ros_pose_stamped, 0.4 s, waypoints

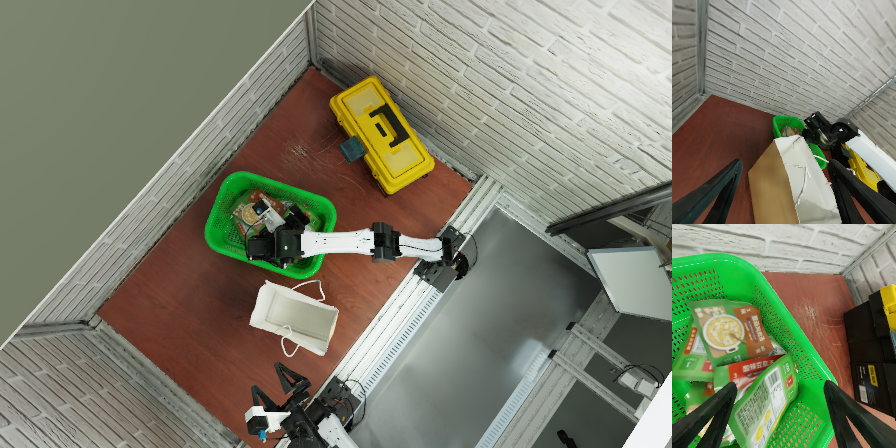R 448 -75 166, 53 -44 -72, -29 -90 34, 87. L 185 258 393, 95 -23 -21, -11 -87 47, 88. Camera 171 26 1443, 11 -14 -98, -78 -62 0
right_pose: {position: {x: 0.4483, y: -0.0746, z: 0.1658}, orientation: {x: 0.925, y: -0.084, z: 0.305, w: 0.212}}
right_gripper: {position: 0.0874}
left_pose: {position: {x: 0.1850, y: 0.2584, z: 0.3925}, orientation: {x: 0.770, y: 0.104, z: 0.586, w: 0.229}}
left_gripper: {position: 0.0884}

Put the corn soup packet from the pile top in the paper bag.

right_pose: {position: {x: 0.4432, y: -0.0846, z: 0.1813}, orientation: {x: 0.924, y: -0.105, z: 0.308, w: 0.199}}
right_gripper: {position: 0.0881}
left_pose: {position: {x: 0.1849, y: 0.2584, z: 0.3926}, orientation: {x: 0.770, y: 0.104, z: 0.587, w: 0.229}}
